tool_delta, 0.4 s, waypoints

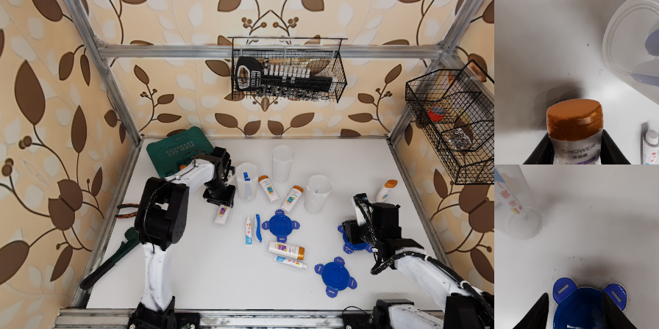R 343 830 412, -11 74 67, 99 0 17, 53. L -86 861 509, 20 98 2, 93 -19 -32, 41. Camera 887, -1 78 63, 100 1 0

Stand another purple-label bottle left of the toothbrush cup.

R516444480492487507499 L519488450503525507493
